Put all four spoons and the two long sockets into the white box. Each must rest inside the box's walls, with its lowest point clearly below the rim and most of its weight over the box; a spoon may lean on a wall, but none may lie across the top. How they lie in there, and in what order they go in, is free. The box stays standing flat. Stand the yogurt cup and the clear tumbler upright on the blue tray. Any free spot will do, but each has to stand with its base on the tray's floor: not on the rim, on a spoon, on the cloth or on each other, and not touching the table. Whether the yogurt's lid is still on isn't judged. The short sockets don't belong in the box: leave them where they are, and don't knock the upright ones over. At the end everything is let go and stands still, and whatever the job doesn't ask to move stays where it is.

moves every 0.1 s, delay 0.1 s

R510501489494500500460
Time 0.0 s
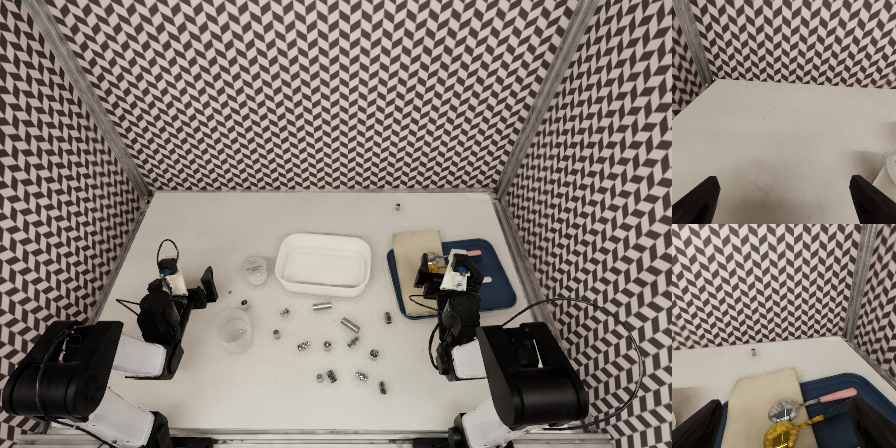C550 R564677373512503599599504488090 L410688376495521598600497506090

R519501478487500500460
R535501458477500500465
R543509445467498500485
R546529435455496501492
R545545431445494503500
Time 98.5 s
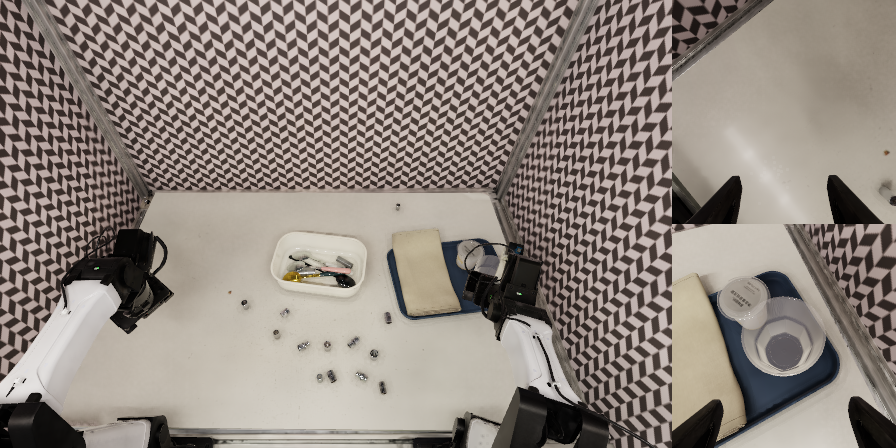C550 R592687357524573564594501465090 L394679343468592522561502579058

R500488502
R501486503503500499500
R501487503503500499500
R500491502
R500495501
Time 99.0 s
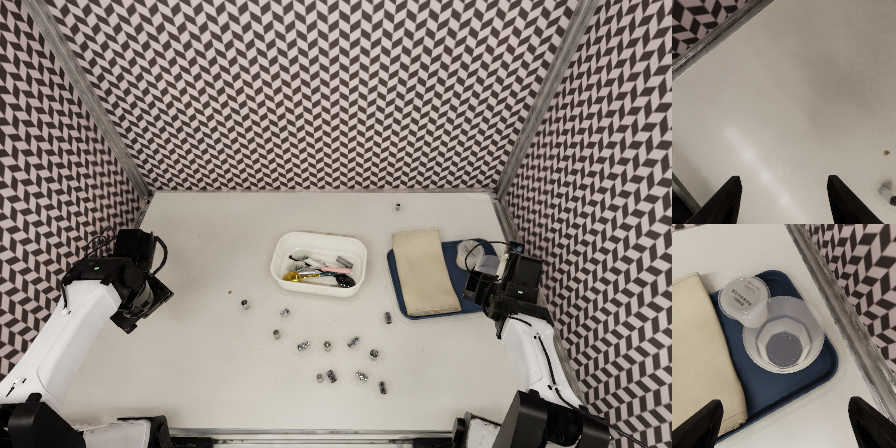C550 R592685357524572565594501465090 L394679343468592522561502579058

hold
hold
hold
hold
hold
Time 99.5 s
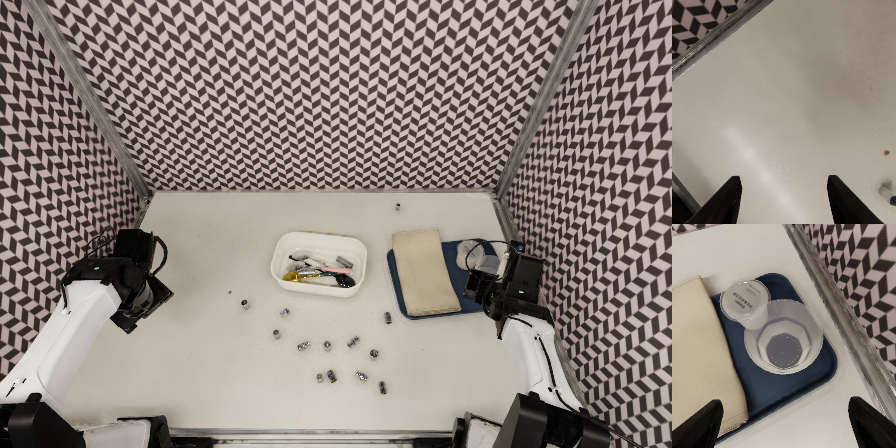C550 R592684357524572565594501465090 L394679343468592522561502579058

hold
hold
hold
hold
hold
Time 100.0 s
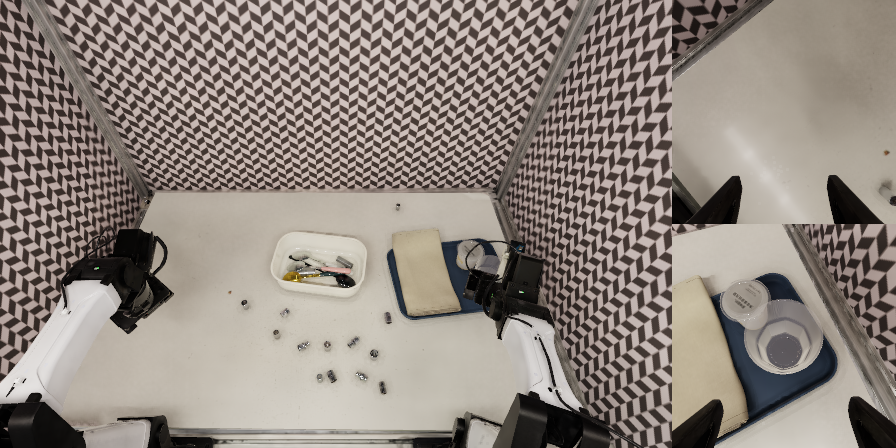C550 R592684357524572565594501465090 L394679343468592522561502579058

hold
hold
hold
hold
hold
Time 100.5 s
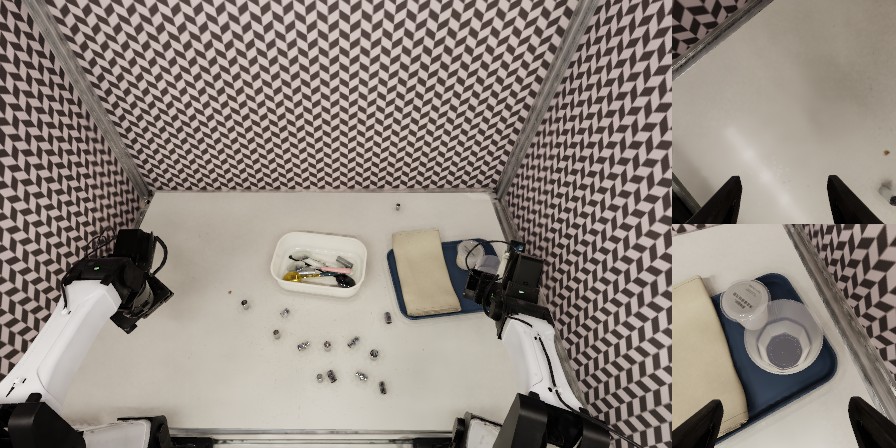C550 R592684357524572565594501465090 L394679343468592522561502579058

done
